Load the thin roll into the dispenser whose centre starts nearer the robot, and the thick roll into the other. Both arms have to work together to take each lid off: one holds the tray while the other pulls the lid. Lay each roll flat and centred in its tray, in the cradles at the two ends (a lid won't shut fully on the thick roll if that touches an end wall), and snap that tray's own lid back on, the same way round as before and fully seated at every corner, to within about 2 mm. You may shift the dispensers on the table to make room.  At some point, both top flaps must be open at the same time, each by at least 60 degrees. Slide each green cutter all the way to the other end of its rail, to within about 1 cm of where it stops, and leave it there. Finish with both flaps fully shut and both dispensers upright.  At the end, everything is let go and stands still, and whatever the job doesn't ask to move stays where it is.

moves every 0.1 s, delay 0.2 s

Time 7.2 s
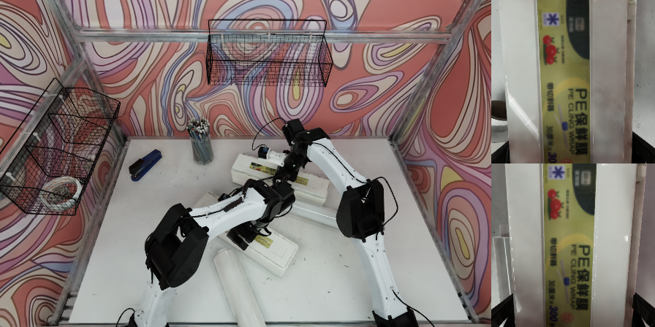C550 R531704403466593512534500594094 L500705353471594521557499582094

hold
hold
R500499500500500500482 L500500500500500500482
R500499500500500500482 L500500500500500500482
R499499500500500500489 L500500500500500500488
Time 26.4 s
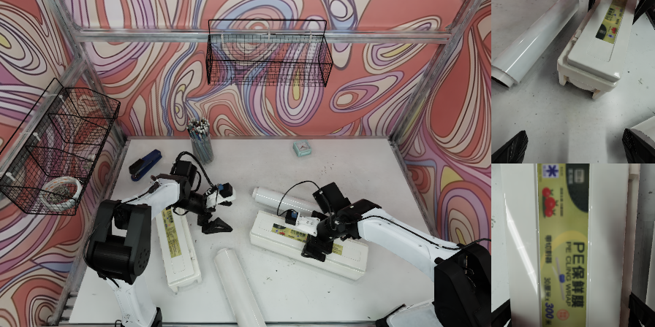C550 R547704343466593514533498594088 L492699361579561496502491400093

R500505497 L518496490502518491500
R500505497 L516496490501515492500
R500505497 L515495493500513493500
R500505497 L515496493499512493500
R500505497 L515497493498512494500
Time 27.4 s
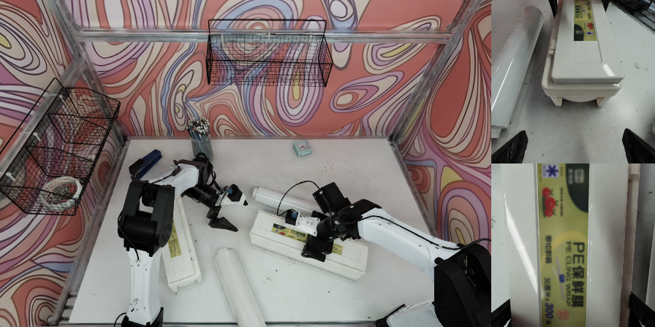C550 R547704343466593514533498594088 L500703363579555475468504405093

R500505497 L508493492495501496500
R500505497 L508493492495501496500
R500505497 L507494493496501497500
R500505497 L504496496497501498500
R500505497 L502498498
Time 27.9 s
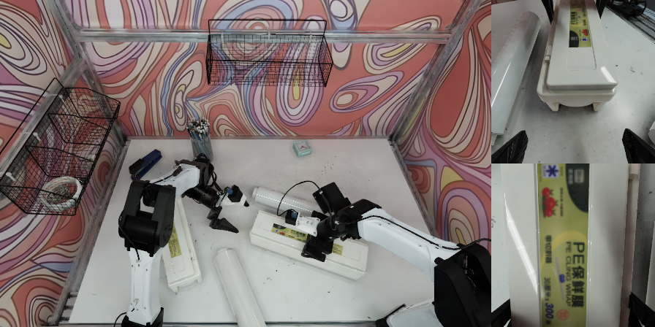C550 R547704343466593514533498594088 L501703362580554473466503406093

R500505497
R500505497
R500505497
R500505497
R500505497
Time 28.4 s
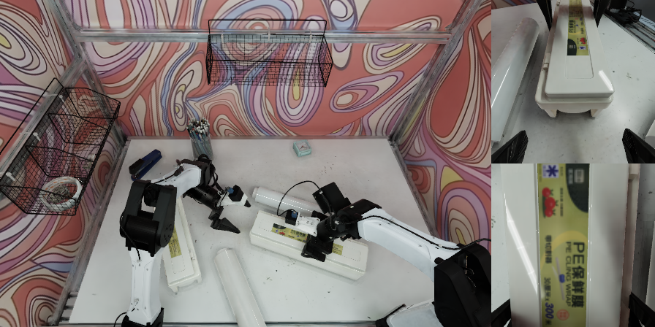C550 R547704343466593514533498594088 L502701360581551471466501406093

R500505497
R500505497
R500505497
R500505497
R500505497 L504511501
R500505497 L508520502
R500505497 L512528500499500500500
R500505497 L513531498
R500505497 L513526497
R500505497 L514519499
R500505497 L515512499
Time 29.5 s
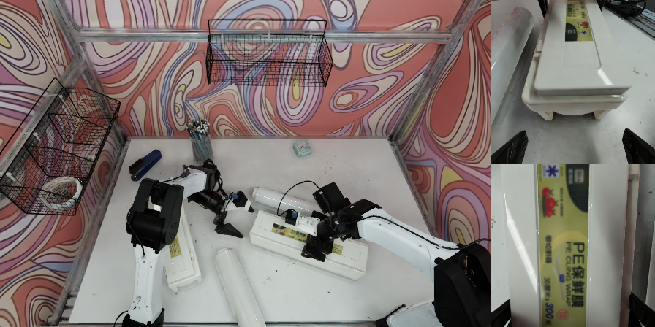C550 R547704343466593514533498594088 L505709359580551469464500407093

R500505497 L515509499
R500505497 L514507498
R500505497 L513506498
R500505497 L511504499
R500505497 L509503498
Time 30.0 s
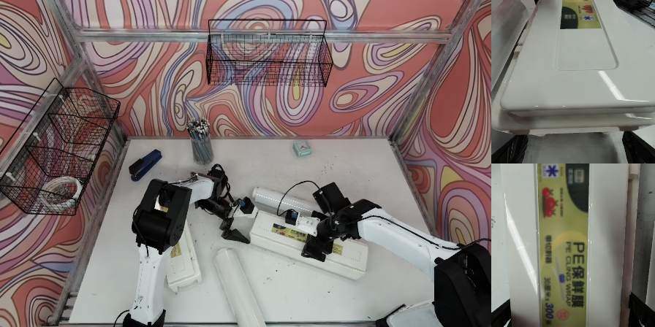C550 R547704343466593514533498594088 L510714358580552469464500407093

R500505497 L508502498
R500505497 L508502497
R500505497 L508501498
R500505497 L506498499
R500505497 L504497501
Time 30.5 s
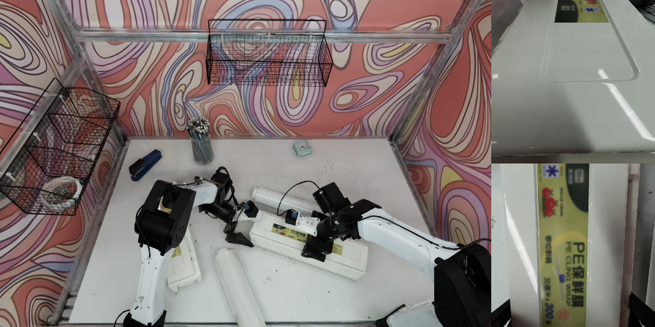C550 R547704343466593514533498594088 L513717356580552469464500407093

R500505497 L502496502
R500505497 L502495502
R500505497 L502495501
R500505497 L502495501
R500505497 L502495501
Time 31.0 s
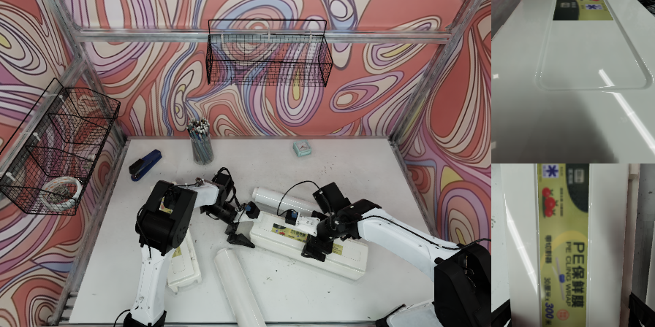C550 R547704343466593514533498594088 L514718356580552470465500406093

R500505497 L501495501
R500505497 L501495501
R500505497 L501495501
R500505497 L500495501
R500505497 L500496501
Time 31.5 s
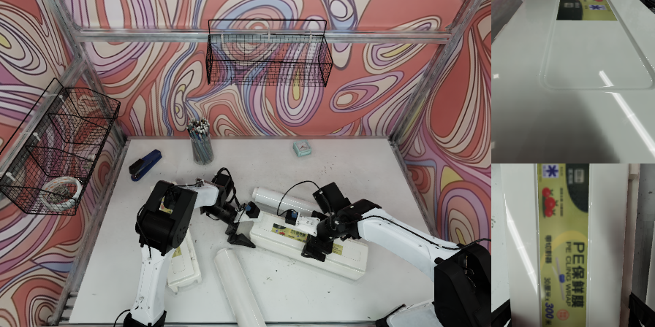C550 R547704343466593514533498594088 L514718356581551470466499406093

R500505497 L500497500
R500505497
R500505497
R500505497 L500500500500500500477
R500505497 L500500500500500500477
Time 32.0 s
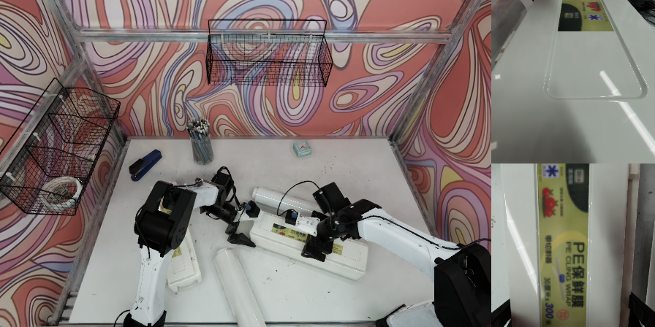C550 R547704343466593514533498594088 L515716356581551470466500406093

R500505497 L500500500500500500487
R500505497 L500500500500500500487
R500505497 L500500500500500500487
R500505497
R501499498
R501495499499500499490
R501493499500500499490
R501490499
R502487499
R502485498500501498490
R501483499
R500480501
R499481502
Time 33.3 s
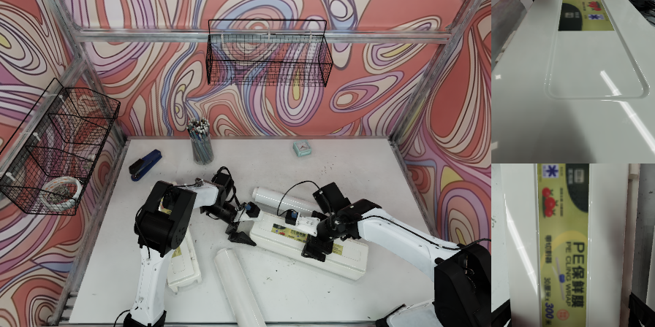C550 R547704343466593513533499594088 L515716356581551470466500406083

R499482503 L499502502
R499484503 L498503502
R499485503 L498503502
R499486503 L498503502
R499486503 L498503502
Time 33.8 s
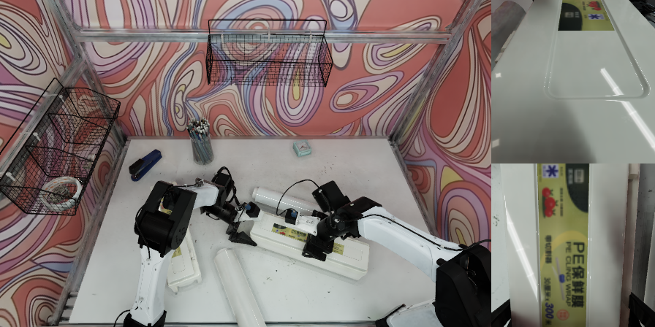C550 R548702343467594513533499594088 L515716355582549470465500406083

R498487503 L498504502
R498490503 L498505502501500503490
R498492503 L498506502500500503490
R498494503 L497506502501500504490
R498495503 L497506501500500504490
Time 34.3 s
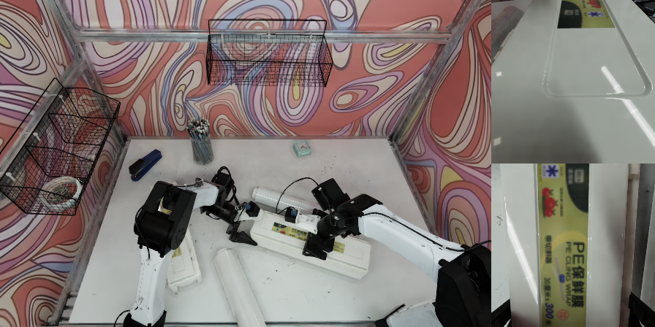C550 R548700343469594512533499594088 L515715355583548470465501406083

R499497502 L500502499
R498501502
R498502502
R498502502
R498502502 L501502499
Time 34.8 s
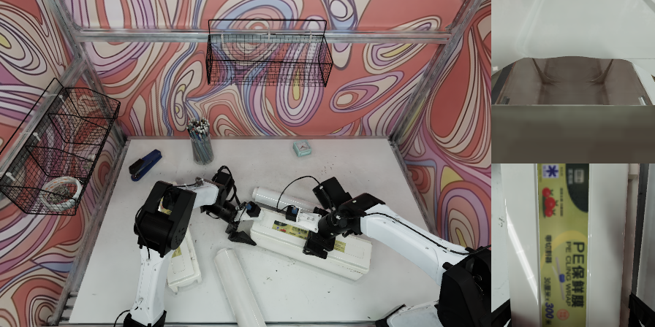C550 R548698343468594513534498594088 L515716356580552471465500406083

R498502502 L501502499
R498502502 L500502499
R498502502
R498502502
R498502502 L501502499
R498502502
R498501501
hold
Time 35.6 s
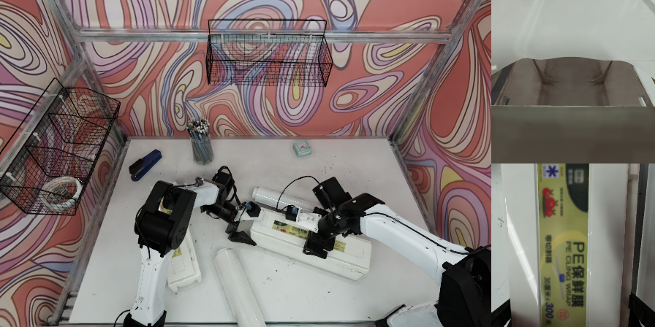C550 R548698343469594514534498594088 L515716356580552470465500406083

hold
hold
L500499500501500499514
L500499500501500499511
L501499500501500499509
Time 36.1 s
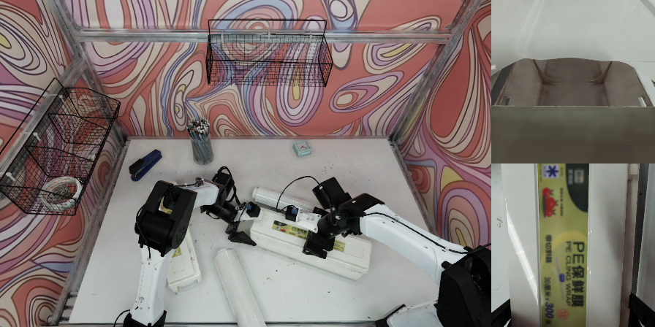C550 R548699343468594514534498594088 L515717356580551470466499406083

hold
hold
L500499498
L492496497
L485492498
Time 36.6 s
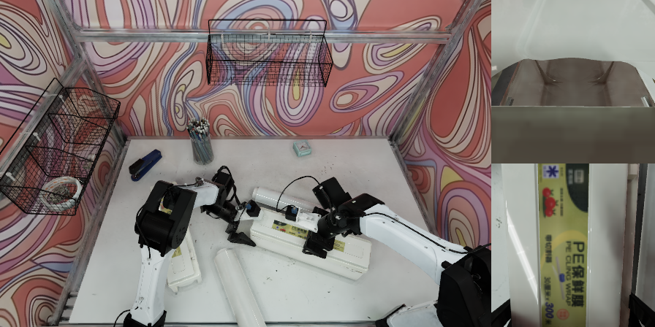C550 R548699344468594514534497594088 L515717356581551471466501406093

L479489499
L476486501
R507492495 L476477502
R513485490498501497490 L478468503
R525481499497501495490 L482456509
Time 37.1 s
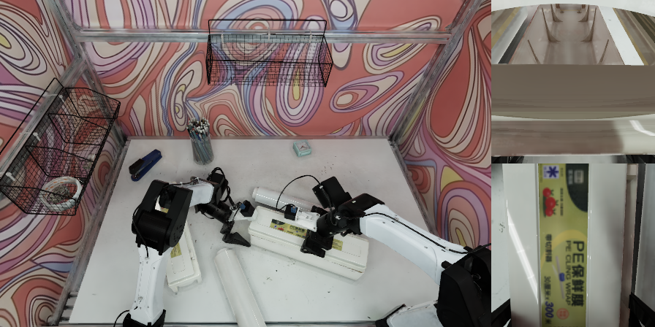C550 R546698344465592515533497594088 L509716356581551470466499406093

R535478508497501494490 L483447514
R534487508497501493490 L488451512
R536496508494500492490 L492463504
R536504507492498492490 L496475497
R540504514491498492490 L498481497
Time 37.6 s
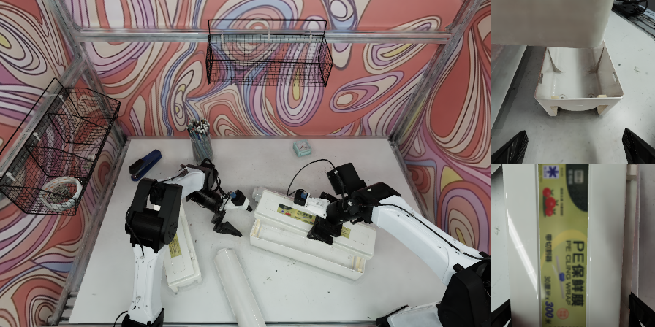C550 R551688351462590521535493593088 L503707361580551470465500406093

R536504510492499492490 L499482500
R534503508492498493490 L499476489504504501500
R534503507492497493490 L498471478506508503500
R538502511491498494490 L498468469508511505500
R534503507491499494490 L499474470506510505500
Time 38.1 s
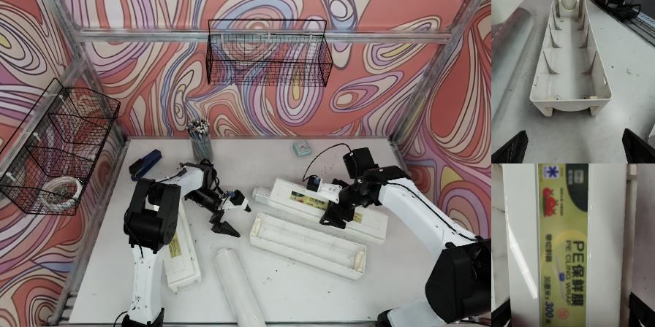C550 R561686361464591521535493593088 L503706359580552468464498407093

R533504505491498494490 L500480467504511506500
R532503504490498495490 L499483466504511507500
R535502509490498495490 L498482462504512508500
R532504504489499495490 L498482469504510506500
R521508492489499496490 L497482465505512506500
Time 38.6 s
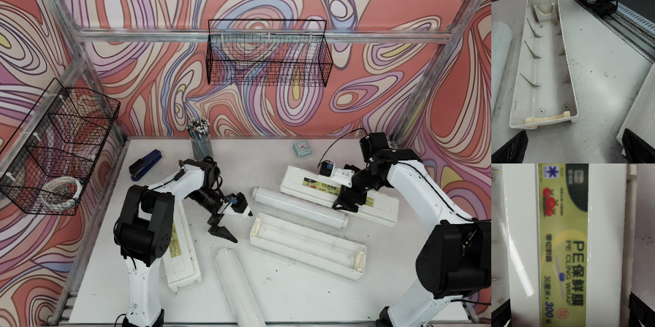C550 R571684372465591522534491594088 L502698350572559464453504412093

R510511481488498496490 L495484460505513508500
R505511477488498497490 L494486458505513508500
R505511479488499497490 L496484456507515509500
R505510480489500497490 L496485455507516509500
R506510480489500496490 L496488461506513509500
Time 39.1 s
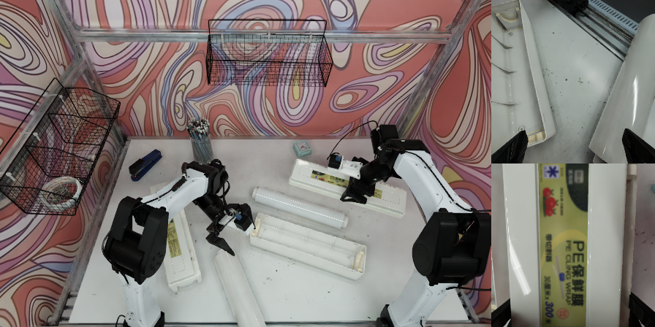C550 R578682378465591522534490594088 L502692336560569459438506422093

R506509482490500496490 L496490459506514509500
R506508485492500496490 L495492458507514510500
R505506490494501497490 L496494464505512509500
R504503494496501498490 L496495462506512510500
R502501497 L496497465506510510500
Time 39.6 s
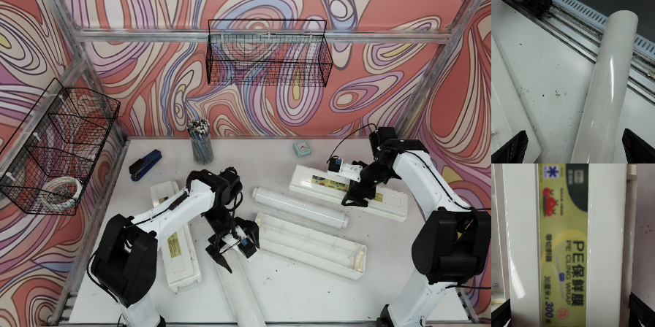C550 R579684375466593516533496594088 L503688321544578456423508437093

L496498463505510510500
L495497476503505507500
L494497481503503507500
L495499483502503506500
L496498481502503506500
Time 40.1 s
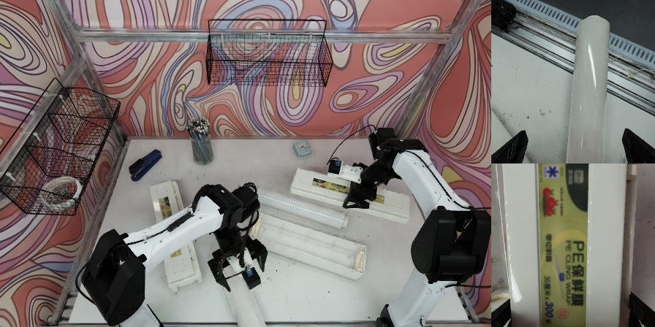C550 R579685373468594513533498594088 L503687309530585457413506451093

L496498481502503505500
L495497484502502505500
L495497486501501504500
L496497487501501504500
L496498487501501504500
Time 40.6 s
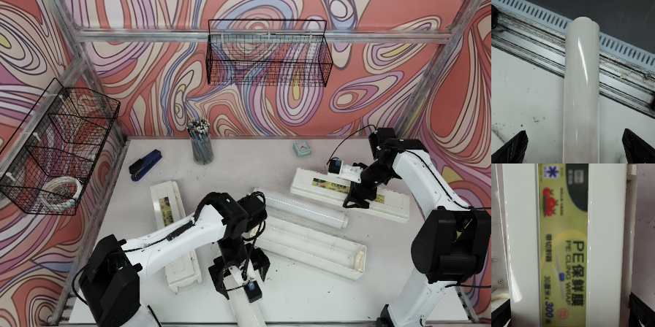C550 R579685373468594513533498594088 L503687303523588458410503457093

L496498487501501504500
L496497490501500503500
L496497493
L496497495
L496497495
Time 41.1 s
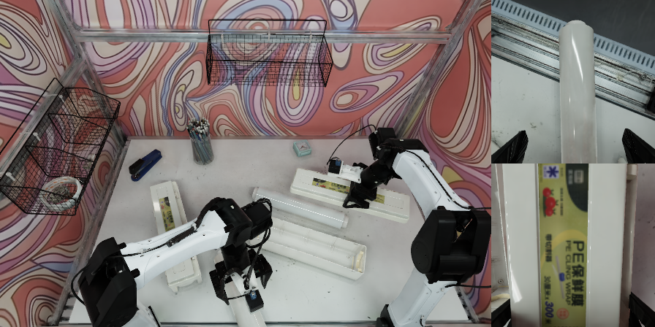C550 R579685373468594513533498594088 L503688300519589459408502461093

L496497495
L496497495
L497497496
L498498497
hold
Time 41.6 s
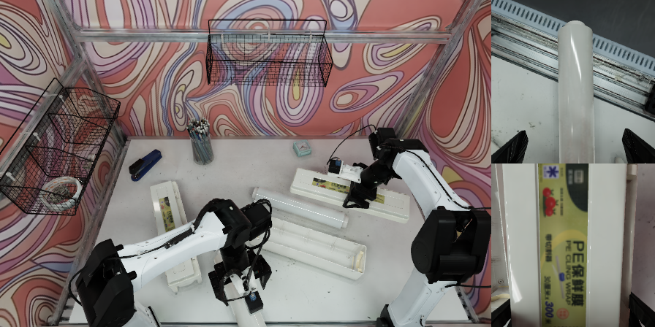C550 R579685373468594513533498594088 L503687300519590460408501460093

hold
hold
hold
L502515502500500500496
L504530504
L505535506
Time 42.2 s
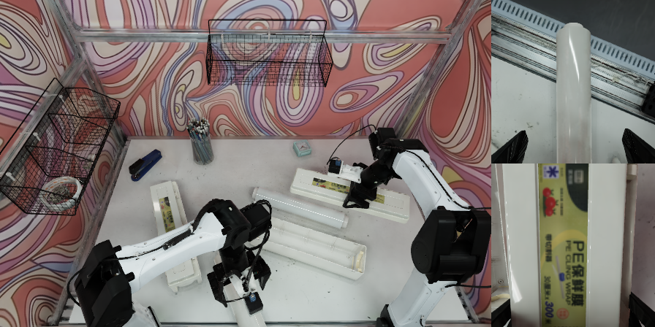C550 R579685373468594513533498594088 L502687299518590460409500459092

L508539508
L509538509502501497500
L508531509502501497500
L509527509502500497500
L508524509502500496500
